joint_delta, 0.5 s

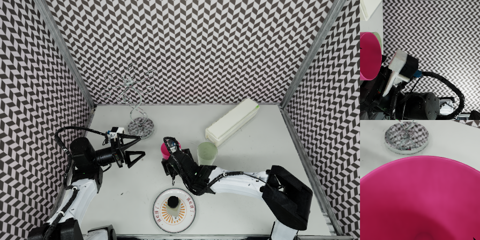R joints 59 103 63 5 26 16, 316 74 137, 75 39 -54, 48 -88 2, 78. L joints 11 67 32 33 82 -90, 277 186 277, 32 -95 -1, 3 0 100, 94. Camera -103 34 888, 64 1 -77, 0 -100 -1

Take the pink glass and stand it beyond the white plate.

R504543472581524520496
